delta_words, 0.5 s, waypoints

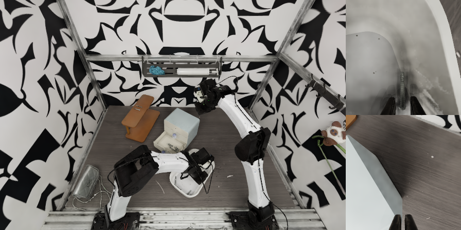R 168 608 622, -18 88 44, 92 -1 39, 3. L 165 796 313, 42 91 5, 56 -21 -80, 15. Camera 820, 2 72 69, 100 -2 0

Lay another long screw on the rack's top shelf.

R right 0 tipaway 0 close 1 L down 9 tipleft 1 open 1
